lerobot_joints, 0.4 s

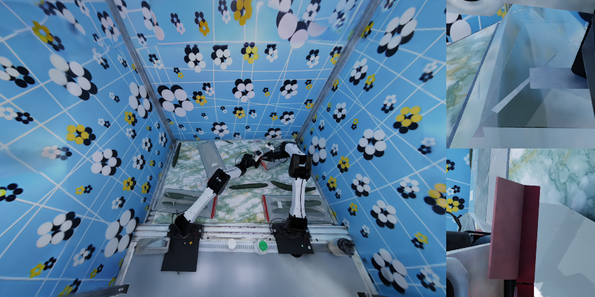R joints -8 146 119 -80 -69 -31, 469 -215 83, 5 94 -35, 21 -35 -91, 1. L joints -42 168 129 31 17 4, 509 -231 28, 49 -86 -15, -87 -49 -2, 19. Camera -135 45 915, 65 3 -76, 1 -100 -4
{"right_j1.pos": -8.1, "right_j2.pos": 145.8, "right_j3.pos": 119.1, "right_j4.pos": -79.5, "right_j5.pos": -69.3, "right_j6.pos": -30.5, "right_grip.pos": 1, "left_j1.pos": -42.0, "left_j2.pos": 167.8, "left_j3.pos": 128.8, "left_j4.pos": 31.3, "left_j5.pos": 16.9, "left_j6.pos": 3.9, "left_grip.pos": 20}

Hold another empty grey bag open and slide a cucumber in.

{"right_j1.pos": -7.0, "right_j2.pos": 146.2, "right_j3.pos": 119.2, "right_j4.pos": -80.3, "right_j5.pos": -69.6, "right_j6.pos": -30.5, "right_grip.pos": 0, "left_j1.pos": -42.1, "left_j2.pos": 168.4, "left_j3.pos": 128.9, "left_j4.pos": 29.0, "left_j5.pos": 16.7, "left_j6.pos": 3.6, "left_grip.pos": 18}
